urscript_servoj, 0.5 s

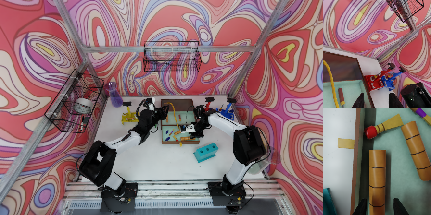R joints 20 103 72 -54 -18 -74, 306 -136 70, -1 34 -94, 100 8 2, 32. L joints -33 88 49 36 7 -45, 398 33 260, 78 -62 -6, -40 -58 71, 27. Camera -122 58 885, 64 0 -77, -1 -100 -1
servoj([0.3573, 1.7941, 1.2629, -0.9408, -0.3215, -1.2966]) # right
rq_move(165) # right
servoj([-0.5720, 1.5317, 0.8523, 0.6249, 0.1208, -0.7803]) # left
rq_move(180) # left

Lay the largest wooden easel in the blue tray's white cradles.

servoj([0.3582, 1.7990, 1.2635, -0.9502, -0.3293, -1.3022]) # right
rq_move(167) # right
